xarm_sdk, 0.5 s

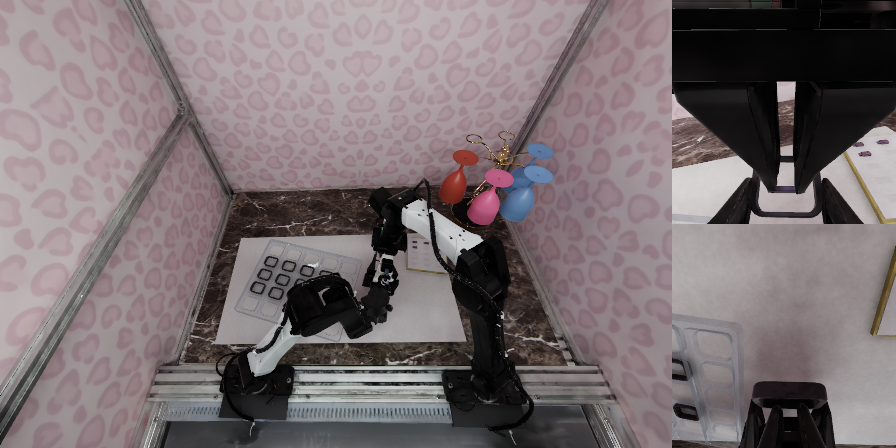R 350 -58 112, -1 12 -99, -13 -99 -11, 12. L 340 -55 96, 99 -15 -1, -15 -98 -11, 47. Camera -117 36 887, 60 6 -79, 4 -100 -5
right.set_servo_cartesian([350.3, -58.4, 112.2, -173.4, 1.4, -7.1])
right.set_gripper_position(112)
left.set_servo_cartesian([339.7, -54.9, 95.6, -95.3, -83.7, -93.2])
left.set_gripper_position(428)

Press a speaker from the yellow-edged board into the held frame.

right.set_servo_cartesian([348.0, -58.1, 97.6, -174.8, 3.1, -7.1])
right.set_gripper_position(0)
left.set_servo_cartesian([339.7, -54.9, 95.2, -95.9, -83.6, -92.6])
left.set_gripper_position(34)
